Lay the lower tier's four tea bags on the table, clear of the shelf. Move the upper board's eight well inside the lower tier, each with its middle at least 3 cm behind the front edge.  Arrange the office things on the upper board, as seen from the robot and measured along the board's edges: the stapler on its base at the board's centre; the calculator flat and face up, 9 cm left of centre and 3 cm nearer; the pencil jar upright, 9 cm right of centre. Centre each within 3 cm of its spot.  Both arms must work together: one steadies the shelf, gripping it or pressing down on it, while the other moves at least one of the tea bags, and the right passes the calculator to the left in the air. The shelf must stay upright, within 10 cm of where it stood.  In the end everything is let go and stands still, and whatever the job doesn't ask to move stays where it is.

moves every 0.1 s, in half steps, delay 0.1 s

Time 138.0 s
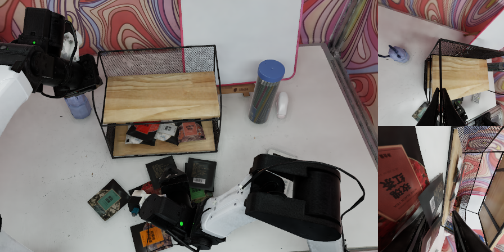C555 R487695343480541589490409540045 L447641376529580553592462506003

L501506491
L501506491
L501506491
R498500501500498500460 L501506491
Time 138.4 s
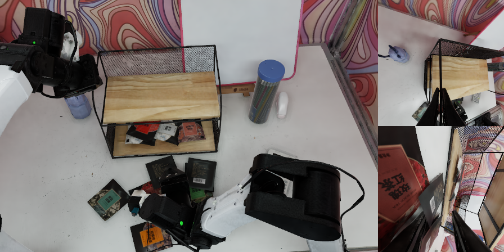C555 R487695343480541589490409540045 L447641376529580553592462506003

R498500501500500500460 L501506491
R498494501503500501475 L501506491
R498490501503502503493 L501506491
R501496497501500502495 L501506491
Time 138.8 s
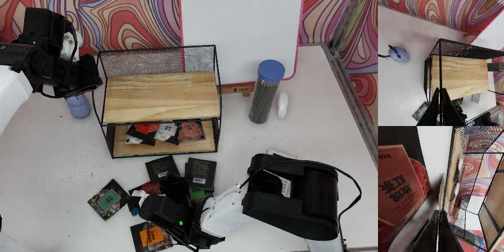C555 R486695343480540589490408539004 L447641376529580553592462506003

R503500497 L500506489
R503502497 L500506489
R503502497 L500506489
R507502495497500499497 L500506489
R511500494497504499497 L501506491
R514490480499504496497 L500506489
R517480464499504496497 L500506489
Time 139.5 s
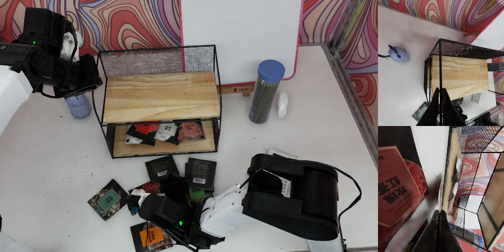C555 R486694343480540590491408539004 L447641376529580553592462506003

R516452451506502498497 L501506491
R515426443513500502497 L500506489
R529406464525502510497 L501506491
R545388488536508517497 L500506489
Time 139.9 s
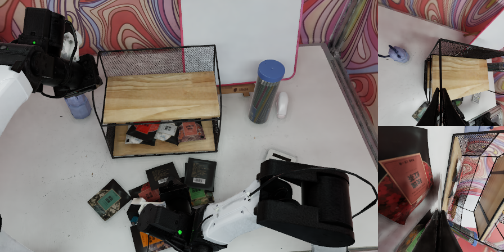C555 R487691336479540589485409538004 L447641376529580553592462506003

R535408526532504518497 L500506489
R509426548528498518497 L500506489
R485440582520498520497 L501506491
R471448600516496520497 L501506491
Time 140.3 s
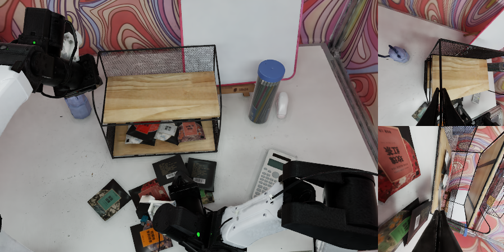C555 R493683341479529593487405527003 L447641376529580553592462506003

R465462609514496516497 L501506491
R458464611514494516497 L500506489
R459470609511494513497 L500506489
R465480607507494508497 L501506491
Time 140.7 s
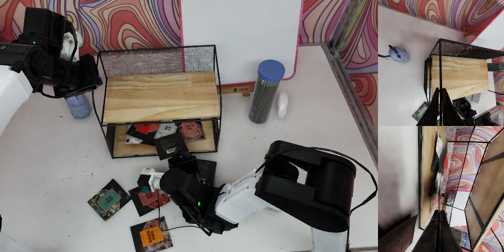C555 R491685360480528594487404526004 L447641376529580553592462506003

R470490592498496511497 L500506489
R473500578490498514497 L500506489
R480500550489500510497 L500506489
R488502530488502507497 L501506491
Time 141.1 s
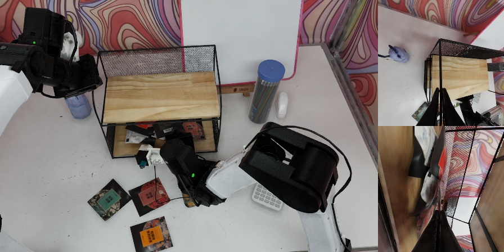C555 R489686375480531593490405529004 L447641376529580553592462506003

R493500511491502505497 L501506491
R494498502495500504497 L500506489
L500506489
L500506489
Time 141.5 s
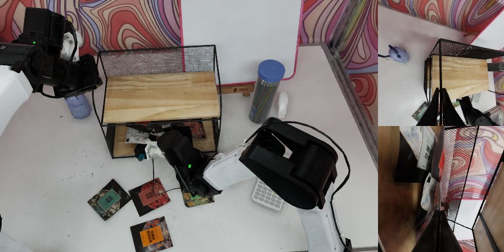C555 R488686376480533592491406532004 L447641376529580553592462506003

R499496498 L501506491
R499496498 L500506489
R499496498 L501506491
R499496498 L501506491
R499496498 L500506489
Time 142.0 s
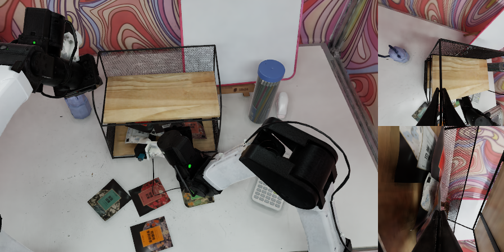C555 R488686376480533592492406532004 L447641376529580553592462506003

R499496498 L500506489
R499496498 L501506491
R499496498 L500506489
R499496498 L500506489
R500496500 L501506491
R500496500 L500506489
L500506489
L501506491
L500506489
L500506489
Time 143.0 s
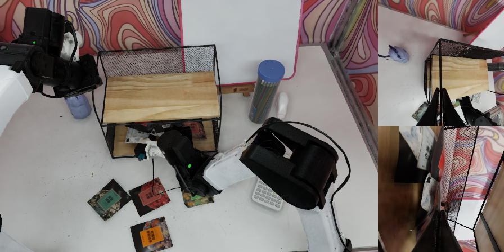C555 R488686376480534592492406533004 L447641376529580553592462506003

L500506489
R513492476498506501527 L501506491
R526486450498512501527 L501506491
R538476422494524519519 L500506489
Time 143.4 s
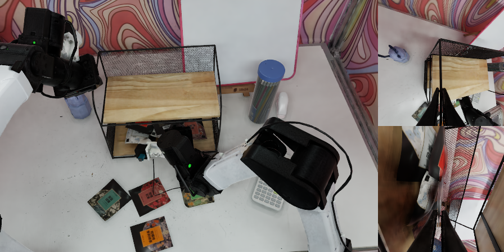C555 R490687374482537591489407535029 L447641376529580553592462506003

R538462407497536539500 L501506491
R532454420497548561500 L501506491
R533458439495558574500 L500506489
R538468452492564577500 L500506489
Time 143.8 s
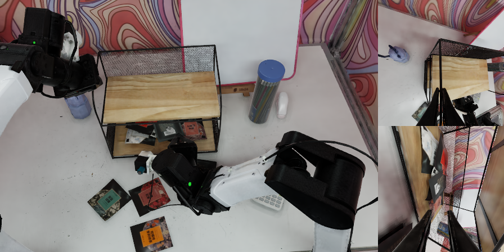C555 R492682359487539591511409540029 L447641376529580553592462506003

R538472458492564577500 L501506491
R532472459492562577500 L501506491
R531474457492560577500 L501506491
R530486453490560576500 L500506489
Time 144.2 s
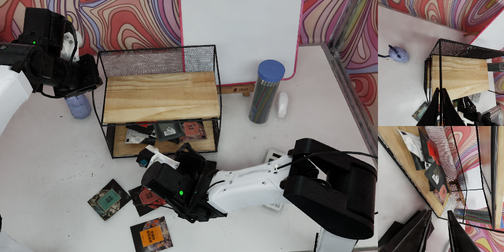C555 R495680351498545589550423540029 L447641376529580553592462506003

R529494451485558576500 L501506491
R535502449485560576500 L501506491
R538504448485562576500 L500506489
R541510444486564579500 L500506489
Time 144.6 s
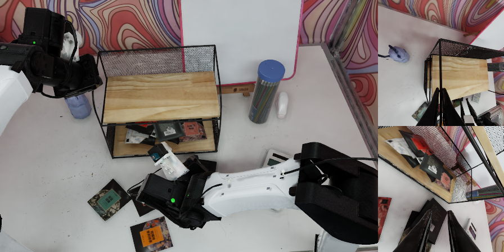C555 R500682343506554584580447528029 L447641376529580553592462506003

R543514442485568582500 L501506491
R531516450487566586500 L500506489
R523520458487564588500 L501506491
R520526484493548562500 L500506489
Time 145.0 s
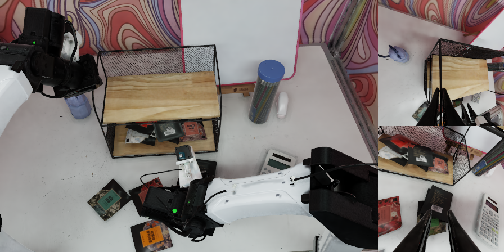C555 R505683336508563577598483504029 L447641376529580553592462506003

R519528506499532537500 L500506489
R509518514503518520500 L500506489
R501508515507510512500 L501506491
R495502510507506508500 L500506489
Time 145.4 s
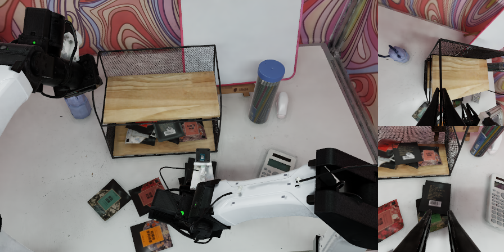C555 R507687335508567574600496493029 L447641376529580553592462506003

R495500508507504506500 L500506489
R498500507507504506500 L501506491
R498500507506504504500 L501506491
R500502506505504502500 L500506489
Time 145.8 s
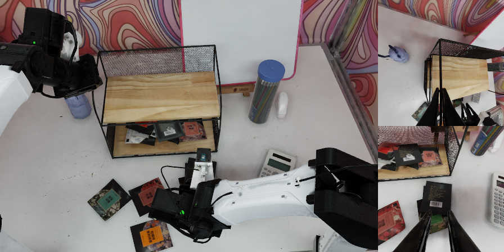C555 R507687335507566574600498492029 L447641376529580553592462506003

R500500506 L500506489
R502500506 L500506489
R504500505 L501506491
R504500505 L501506491
